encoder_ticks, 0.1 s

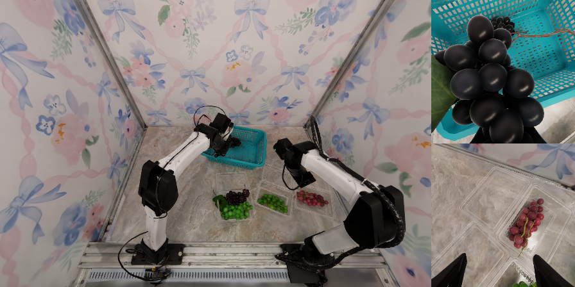R joints 17 92 73 -74 35 91, 284 -320 152, 12 -57 -82, -96 -28 6, 74. L joints -32 116 108 -52 -1 2, 433 37 172, 43 -26 -87, -55 -84 -2, 27. Camera -49 74 797, 63 0 -78, 0 -100 0
2243,3092,2877,1204,2445,3080,74,1687,3364,3274,1462,2037,2067,27

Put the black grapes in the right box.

2263,3106,2910,1241,2463,2973,75,1659,3263,3177,1466,2088,2143,16
